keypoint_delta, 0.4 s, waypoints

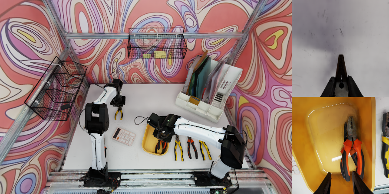R 84 784 327, -6 98 19, 91 13 -40, 35. L -200 829 589, 0 98 19, 100 0 0, 20. Camera 885, -1 78 63, 100 1 0

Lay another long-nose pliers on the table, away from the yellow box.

R507528491507501495496499501 L500536499480501500519501500
